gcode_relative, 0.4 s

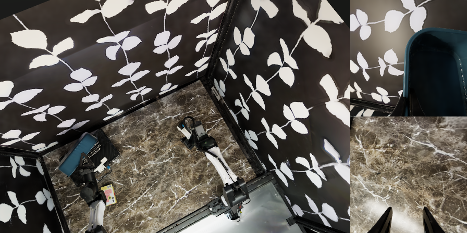R 418 -273 134, 45 32 -83, 31 -93 -19, 41. L 577 229 241, 94 -24 23, 28 16 -95, 7. Camera 266 -115 1415, 22 -13 -97, -49 -87 1

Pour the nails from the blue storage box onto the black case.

T1 G91 G1 X0.0 Y0.0 Z0.0 A0.0 B0.0 C0.0 S41.7
T2 G91 G1 X13.0 Y4.0 Z8.7 A-1.2 B2.1 C0.1 S0.0
